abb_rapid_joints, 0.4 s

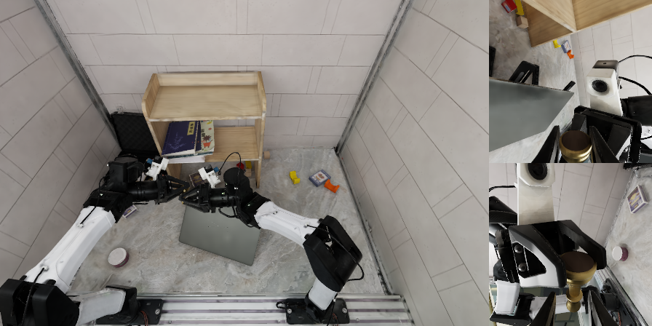R joints 45 96 66 23 -45 74, 262 119 285, 1 99 -12, 18 -12 -98, 31. L joints -7 71 60 -25 53 -42, 306 126 290, 36 -86 -36, -15 -43 89, 27. Camera -120 -64 909, 65 -1 -76, 0 -100 0
T_ROB_R: MoveAbsJ [45.2,96.5,65.6,22.6,-44.9,74.1], vmax, fine, tool0;
T_ROB_R: g_MoveTo 30.6;
T_ROB_L: MoveAbsJ [-6.5,71.1,60.3,-24.8,53.4,-41.5], vmax, fine, tool0;
T_ROB_L: g_MoveTo 26.8;

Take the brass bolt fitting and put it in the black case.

T_ROB_R: MoveAbsJ [45.1,96.5,65.1,23.4,-45.1,74.6], vmax, fine, tool0;
T_ROB_R: g_MoveTo 31.7;
T_ROB_L: MoveAbsJ [-6.5,71.1,60.3,-24.9,53.4,-41.5], vmax, fine, tool0;
T_ROB_L: g_MoveTo 20.8;
